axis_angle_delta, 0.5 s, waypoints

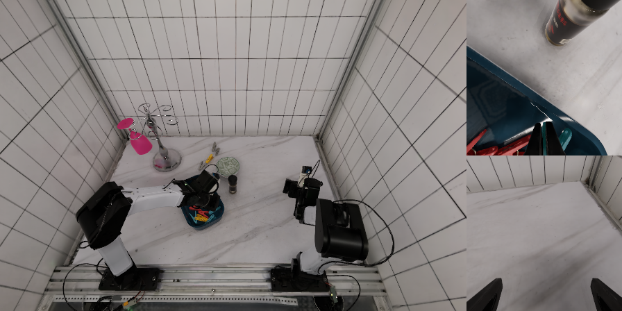R 376 -357 83, 89 -7 -44, -11 -99 -7, 93. L 283 15 55, 31 -33 -89, -40 -90 20, 3. Camera -145 -74 870, 65 1 -76, 1 -100 -1

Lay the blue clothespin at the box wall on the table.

right position: 0.0 0.0 0.0
left position: -1.3 1.7 5.5; rotation: 0.74 0.67 0.06 1.2; gripper: 0.0
